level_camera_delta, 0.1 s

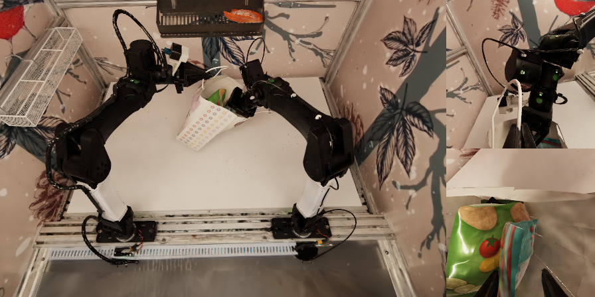R 25 664 586, -46 79 41, 81 56 -17, 45. L -64 489 570, 100 4 6, 5 24 -97, 4. Camera 855, -1 85 52, 100 2 0

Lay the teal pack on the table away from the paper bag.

R500509495497500499499 L500500500500500500497
